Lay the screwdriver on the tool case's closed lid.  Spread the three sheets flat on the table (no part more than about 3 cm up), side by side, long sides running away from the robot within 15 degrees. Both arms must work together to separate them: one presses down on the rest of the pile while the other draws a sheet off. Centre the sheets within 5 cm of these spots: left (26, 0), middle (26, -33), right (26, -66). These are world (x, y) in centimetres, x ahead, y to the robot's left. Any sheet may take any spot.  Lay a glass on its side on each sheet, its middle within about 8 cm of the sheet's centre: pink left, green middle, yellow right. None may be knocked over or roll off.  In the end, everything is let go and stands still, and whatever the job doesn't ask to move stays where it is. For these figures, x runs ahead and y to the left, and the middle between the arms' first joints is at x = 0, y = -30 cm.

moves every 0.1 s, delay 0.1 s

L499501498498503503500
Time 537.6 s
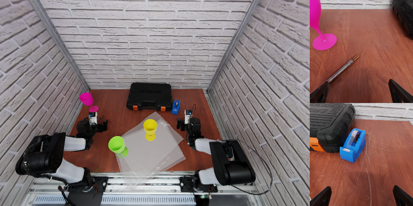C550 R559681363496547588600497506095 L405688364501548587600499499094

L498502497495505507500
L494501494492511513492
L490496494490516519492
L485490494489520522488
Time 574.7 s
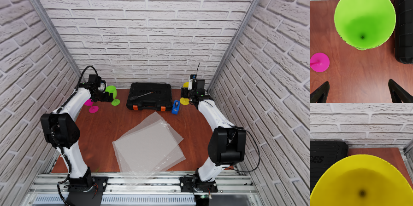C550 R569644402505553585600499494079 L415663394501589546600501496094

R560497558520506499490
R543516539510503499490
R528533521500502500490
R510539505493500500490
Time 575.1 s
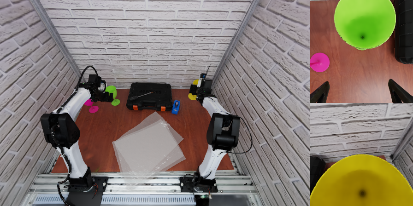C550 R587652414513547587599501485079 L415663394501589546600501496094

R500540500491498500490
R497534499492498500490
R497531499493498500490
R497525500495498500490
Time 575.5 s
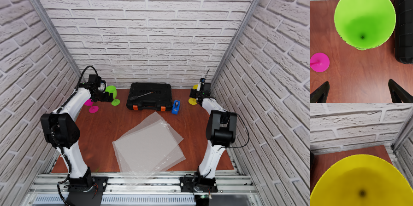C550 R589666414513557581599501483079 L415663394501589546600501496094

R497519500496498500490
R497513500498498500490
R497511500
R497507501
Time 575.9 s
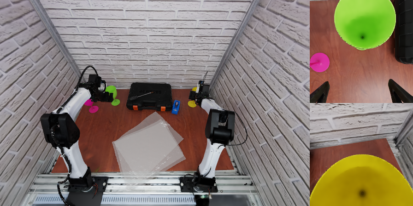C550 R589670414513559579599501483079 L415663394501589546600501496094

R497506501
R497506501
R497506501
R497506501500498499516
R497505501499498499516
R498506500499498499512
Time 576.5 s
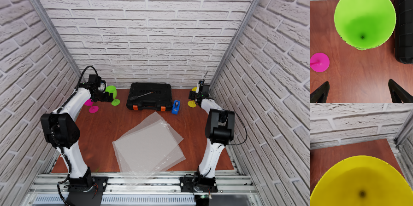C550 R589670414513559580599501484093 L415663394501589546600501496094

R498505498
R498503498
R499503498
R499502498
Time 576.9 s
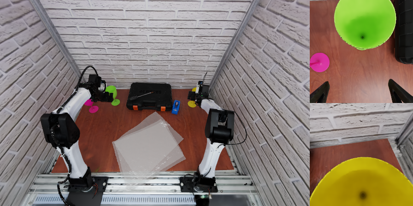C550 R589671414512559580599500485094 L415663394501589546600501496094

hold
hold
hold
hold
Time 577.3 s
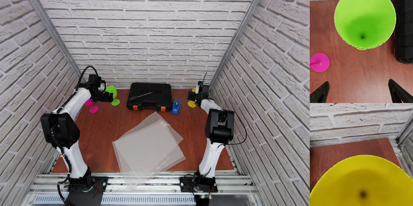C550 R589672414512559580599500485094 L415663394501589546600501496094

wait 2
R500497496 L503500493500497499500
R499496492 L506499486500494498500
R498491482 L513498467500487495500
R497486471 L521487455503483494500
R495474460 L528478444506481494500
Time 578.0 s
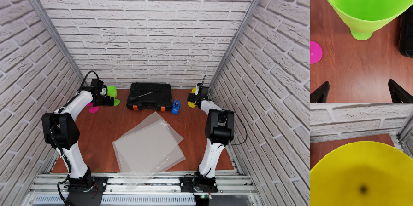C550 R588676409512563577599500485094 L418672383501593536600498504094

R495460455504500500500 L529477443508480494500
R490463449502500499496 L527487442507479494500
R485472446498499499500 L525498441505479494500
R473495448489496497480 L525504441505479493500
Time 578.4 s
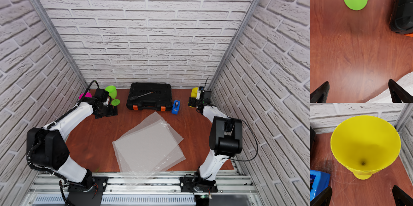C550 R584668393511563577599500486090 L429671360500594535598493519094

R463513451480493496482 L524506441506478493500
R456522458476490495471 L523506442508478491500
R454526459473489494480 L522507443509477490500
R458521462475488494469 L520509443509477487500
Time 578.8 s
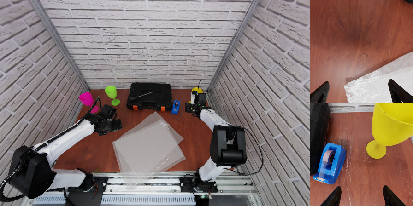C550 R568674381504577564600496499054 L438678336500594534594488533094

R461515467477488494479 L519510443510477484500
R464513472479488495470 L516512444510478480500
R465516472478488495480 L514513446509479478500
R462521466475485495482 L508510460508485482500
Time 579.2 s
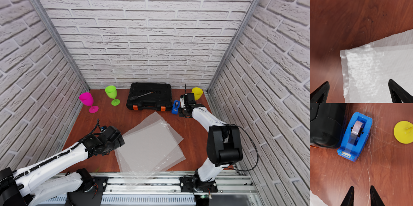C550 R553679373498588547599494515015 L444685313510592539586473543094

R459523462472484494492 L505507473506492487500
R452523456468481494492 L501501489505498494500
R449524451465480494500 L500498498505502499500
R458519459471484495500 L500495503504502501500
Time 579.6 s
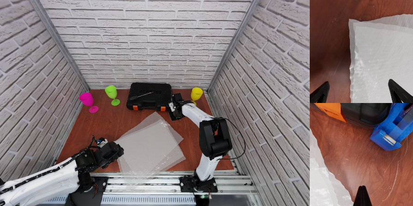C550 R536686364496597522593496536000 L445688305517590540582465545094

R471513469478489496500 L499495504504502501500
R489504483488495497500 L499495504504501501500
R499498496496499498500 L499495505504501501500
R503496499 L499495505504501500500
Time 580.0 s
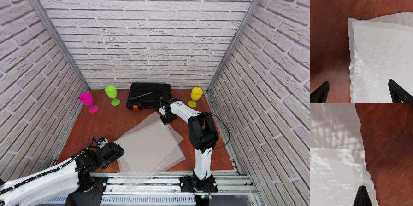C550 R527690359496600507589500546000 L445688304517590540583465544094

R504496499 L499495504504501500500
R504496499 L499495504504500500500
R504496499 L499496504503500500500
R504496499 L500498503
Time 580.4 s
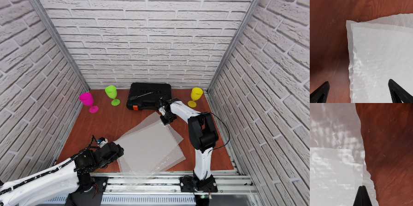C550 R527690359496600507589500546000 L445687305517589542583464543094

R505496500
R504496499
R503497499
R503499498
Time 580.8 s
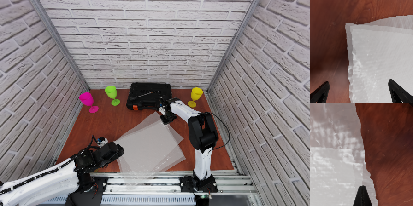C550 R527689359496600507589500546000 L445687306517589543583464542094

R502500499
hold
hold
hold
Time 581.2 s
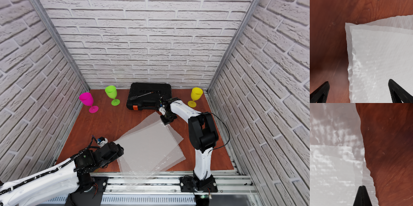C550 R528689358497600506589500546000 L445687306517589543583464542094

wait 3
R500507500498500500500 L507504503497500504500
R499513500497501499500 L513508507494500509500
R499519499495500498500 L516514508490500515500
R499521498495500498500 L516518508487500518500
